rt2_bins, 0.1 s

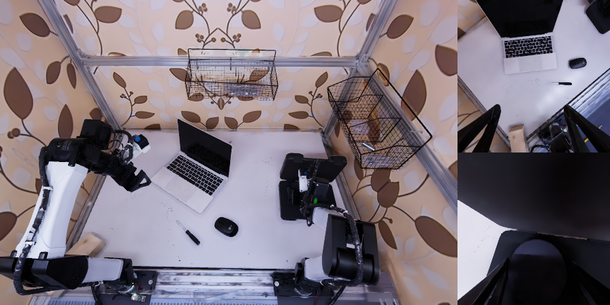R 348 -344 51, 75 5 -66, 7 -100 1, 77. L 264 246 293, 34 -30 -89, -65 -76 1, 93. Camera -130 -58 888, 63 2 -77, 1 -100 -1

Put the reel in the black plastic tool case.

0 128 128 128 128 127 128 73 128 128 128 128 128 128 0
